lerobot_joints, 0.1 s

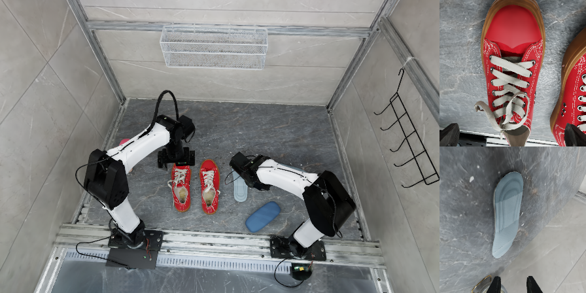R joints 45 90 54 -55 48 -22, 266 -214 107, 51 -54 -67, 71 -18 68, 23. L joints -28 97 79 -76 1 -37, 257 166 128, -7 2 -100, 15 -99 -3, 93. Camera -174 -27 938, 56 3 -83, 6 -100 0
{"right_j1.pos": 44.7, "right_j2.pos": 90.4, "right_j3.pos": 54.1, "right_j4.pos": -54.9, "right_j5.pos": 47.5, "right_j6.pos": -21.7, "right_grip.pos": 25, "left_j1.pos": -28.2, "left_j2.pos": 97.3, "left_j3.pos": 79.5, "left_j4.pos": -76.2, "left_j5.pos": 0.6, "left_j6.pos": -36.8, "left_grip.pos": 99}

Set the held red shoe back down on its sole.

{"right_j1.pos": 44.8, "right_j2.pos": 89.1, "right_j3.pos": 55.1, "right_j4.pos": -55.8, "right_j5.pos": 48.4, "right_j6.pos": -20.6, "right_grip.pos": 25, "left_j1.pos": -27.8, "left_j2.pos": 96.3, "left_j3.pos": 79.3, "left_j4.pos": -75.6, "left_j5.pos": 1.1, "left_j6.pos": -35.9, "left_grip.pos": 100}
